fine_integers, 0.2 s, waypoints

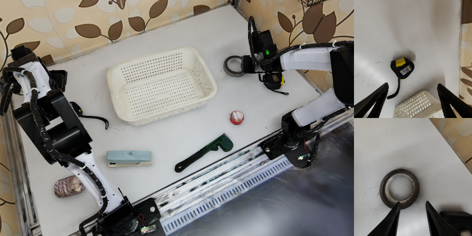R 321 -349 57, 60 -24 -76, -39 -92 -1, 48. L 462 348 108, 33 -9 -94, 84 -43 34, 92. Camera -167 217 811, 45 -23 -86, -45 -89 0
32054,-34880,5665,27789,-5727,10183,4800,46171,34847,10766,24384,15027,3418,9220

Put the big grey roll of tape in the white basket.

32152,-35458,5974,27568,-6077,9927,4679,45435,35224,9204,22415,19517,-758,9220
